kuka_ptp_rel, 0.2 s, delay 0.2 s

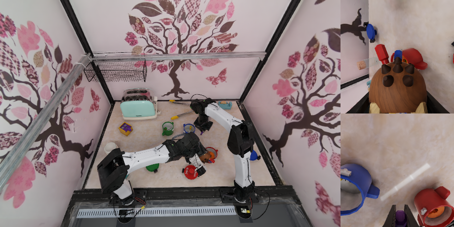R joints 27 121 109 -83 7 63, 353 -149 114, -2 -15 -99, -59 -80 14, 13. L joints -63 91 64 -17 11 96, 175 -100 156, 17 -71 -69, -21 65 -73, 64. Camera -139 68 879, 65 0 -76, -2 -100 -1

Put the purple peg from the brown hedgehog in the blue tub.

R: PTP_REL {A1 2.81, A2 5.20, A3 7.48, A4 -0.67, A5 3.84, A6 -0.92}
R: GRIP(0.0)
L: GRIP(23.2)
